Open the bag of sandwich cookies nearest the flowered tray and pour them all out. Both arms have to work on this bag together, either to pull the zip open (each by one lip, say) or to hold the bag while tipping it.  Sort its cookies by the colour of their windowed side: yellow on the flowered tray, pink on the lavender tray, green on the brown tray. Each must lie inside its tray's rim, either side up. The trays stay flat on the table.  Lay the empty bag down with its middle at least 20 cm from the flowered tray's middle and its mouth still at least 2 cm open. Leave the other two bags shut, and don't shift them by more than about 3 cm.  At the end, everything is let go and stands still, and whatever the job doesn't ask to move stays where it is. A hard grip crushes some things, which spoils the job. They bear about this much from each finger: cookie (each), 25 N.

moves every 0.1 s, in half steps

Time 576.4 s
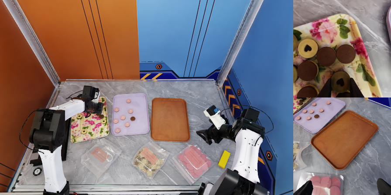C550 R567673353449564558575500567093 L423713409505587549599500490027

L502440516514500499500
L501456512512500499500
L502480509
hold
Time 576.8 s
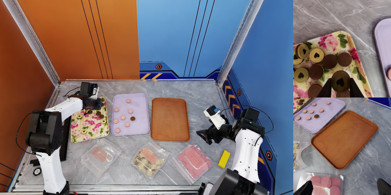C550 R567673353449564558575500567093 L423705411506583555599500490027

L500510500
L500510500
L500510500
L500510500
L500510500
L500510500
L500510500
L500510500
L500510500
L517504492498508501500
L535498487498516501500
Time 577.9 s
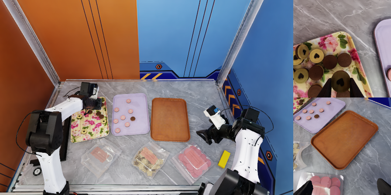C550 R567673353449564558575500567093 L423705411506583555599500489027

L579494472498528501500
L619488456497540500500
L654490443497546500500
L662486437499546498500
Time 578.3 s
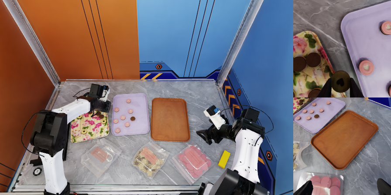C550 R567673353449564558575500567093 L441706407515584552596500472027

L660484434500544500500
L657482433500542500500
L658480435502542499500
L662480437502542499500
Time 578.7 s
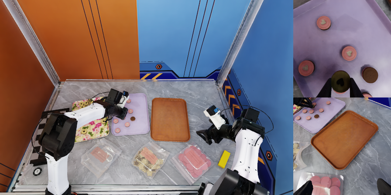C550 R567673353449564558575500567093 L468706397527584547587500451027

L664480443502542499500
L664492443500542500500
L661506438495542504500
L655514434494542505500
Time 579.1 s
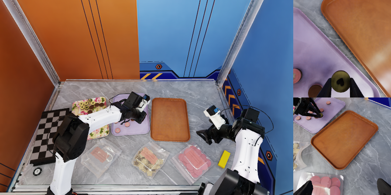C550 R567673353449564558575500567093 L497703389538582543574500433027

L634522443494536505500
L611530448495530504500
L570548460495518506500
L541558472495512506500
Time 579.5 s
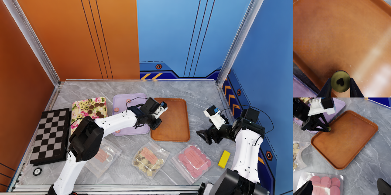C550 R567673353449564558575500567093 L516709381543583535563500422027

L516548485496506505500
L508530497
L507508500
L506502501
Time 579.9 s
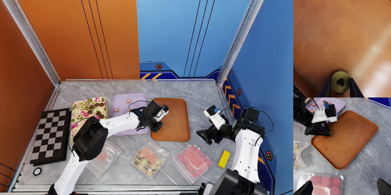C550 R567673353449564558575500567093 L517713381543584534563500422027

L503504498500502500510
L502506496500502500510
L501506494500502500506
L501506494
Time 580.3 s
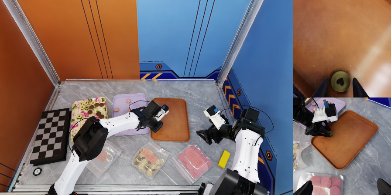C550 R567673353449564558575500567093 L517713381543583535562500422036

L500508493
L498508494
L499506496
hold
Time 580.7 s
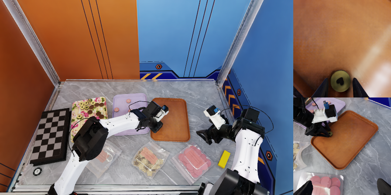C550 R567673353449564558575500567093 L517714381543584534562500422036

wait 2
L499486498
L500472500
L500452500
L502432499
L487428510502498499500
L471434514502494496500
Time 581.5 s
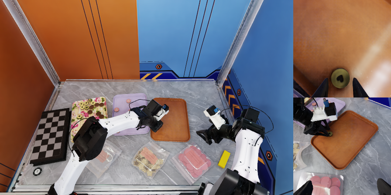C550 R567673353449564558575500567093 L516712380542585533562500422036

L424442529498470494500
L380442549497444492500
L346444567494410489500
L334446581495386486500
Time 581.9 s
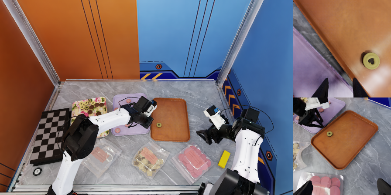C550 R567673353449564558575500567093 L498710386533587538580496440036

L330450584495372484500
L325456580494364485500
L310464574492356486500
L298464570489352488500
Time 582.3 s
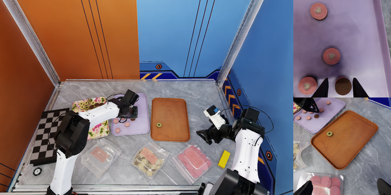C550 R567673353449564558575500567093 L472708398510588547599489500036

L302460572492352489500
L306470567488354491500
L307498549482358493500
L307516532474360495500
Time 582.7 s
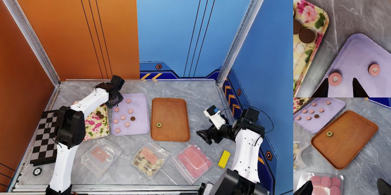C550 R567673353449564558575500567093 L445703414486589543574480564036

L320528516473382497500
L334536504476404501500
L373540480476438505500
L411536471480464507500
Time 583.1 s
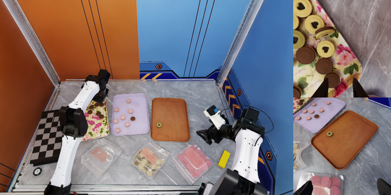C550 R567673353449564558575500567093 L422709421475593528537483591036

L451520467484482509500
L477502475492490509500
L487498480493494508500
L487496480493494508500
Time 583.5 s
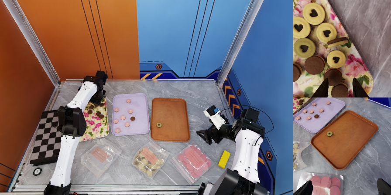C550 R567673353449564558575500567093 L419711420474593524533485593036

L488492481494494509500
L488492481494496509500
L490492483496496508500
L492494489496498505500
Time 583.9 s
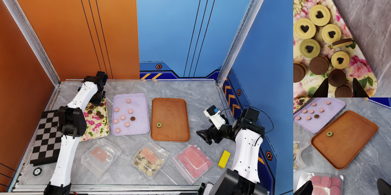C550 R567673353449564558575500567093 L418712418471593522532488594036

L494492492
L496488498
L500488503
L501488504
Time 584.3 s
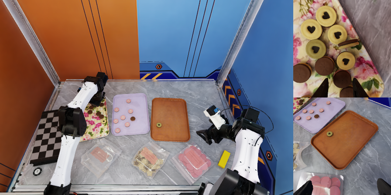C550 R567673353449564558575500567093 L417712416469593519532491594037

L502488506
L502488506
L502488506
L501490504
L501494502
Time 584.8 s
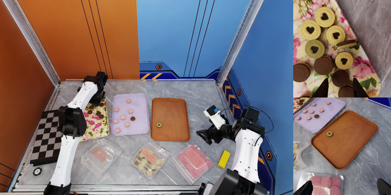C550 R567673353449564558575500567093 L417711417470593520532490594037

L501496502
L501496502
L501496502
L501496502
L501496502
L501496502
L501496502
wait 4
L503508500
L507516500
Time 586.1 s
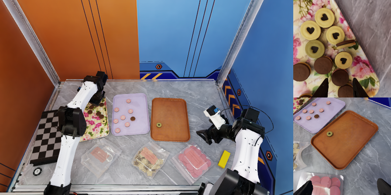C550 R567673353449564558575500567093 L417710417470593521532489594037

L507526500
L505536496
L505536496
L504532499
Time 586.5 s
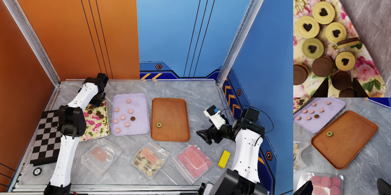C550 R567673353449564558575500567093 L418714417470593521532490594037

L504520502
L503512500
L503512498500498500495
L502512496498498501495
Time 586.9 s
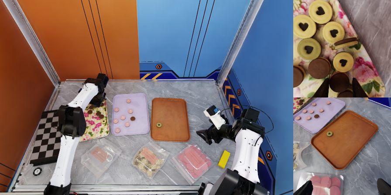C550 R567673353449564558575500567093 L418714418470593522532488594034

L501512494497500500495
L501512494497500500495
L501512494497500500495
L500508497
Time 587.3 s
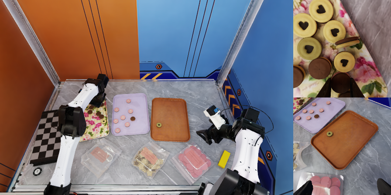C550 R567673353449564558575500567093 L418715417470593522532489594028

L500506497
L500506497
L500506497
L500494497
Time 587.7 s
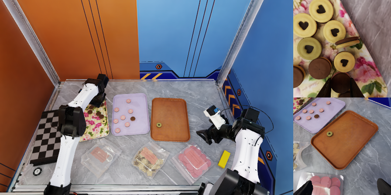C550 R567673353449564558575500567093 L418715417470593522532488594028

L500482497
L500456497
L502432499
L500450497
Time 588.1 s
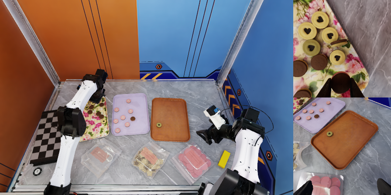C550 R567673353449564558575500567093 L418703420471592527532482593028

L499496486490500503500
L495544474479500506500
L496552478481500504500
L498542487487500502500
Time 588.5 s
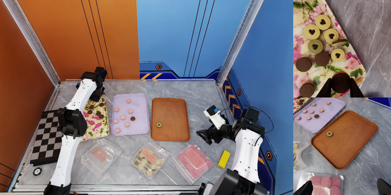C550 R567673353449564558575500567093 L418702418470592525532485594028

L497532492491500502500
L498530494491500502500
L498526494494500502500
L498514497
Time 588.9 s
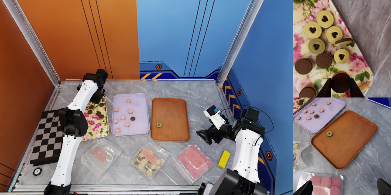C550 R567673353449564558575500567093 L418707417470593520532490594028

hold
L502482509506500498500
L502480509507500500500
L502480509506500498500
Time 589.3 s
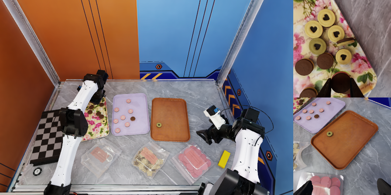C550 R567673353449564558575500567093 L418708417470593520532491594028

L501488504
L500488503
L499496498
hold
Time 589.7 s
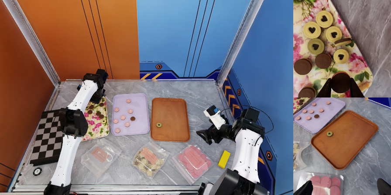C550 R567673353449564558575500567093 L418707417470593521532489594028

hold
L514498489498506501500
L530498480498512501500
L572492459502524499500
L609478452509534498500
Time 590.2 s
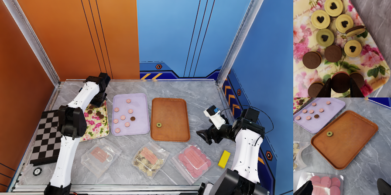C550 R567673353449564558575500567093 L423709410469594516537496593028

L643472444512542496500
L659474446515544494500
L659486442512542493500
L650498433509540496500
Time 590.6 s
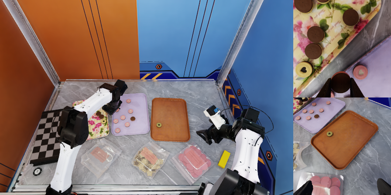C550 R567673353449564558575500567093 L448706397476593526558492581028

L651500428506542495500
L656498421506542495500
L644502428506538495500
L630510433505532496500
